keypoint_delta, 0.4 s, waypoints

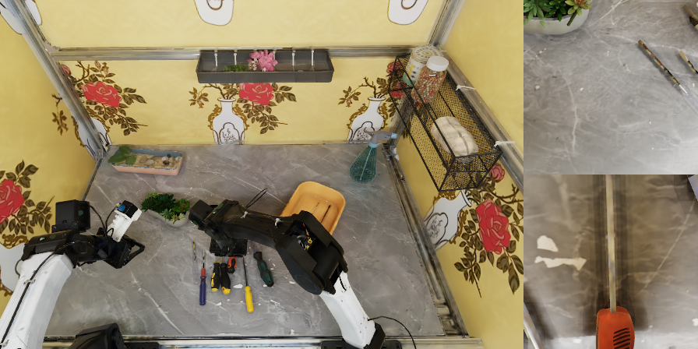R -97 858 406, 3 99 15, 100 -1 -8, 34. L -339 737 364, 37 82 43, 86 -13 -50, 32. Camera 889, -1 77 63, 100 1 0

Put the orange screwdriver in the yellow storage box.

R500514501500499501492501503 L501499499502500500494501504
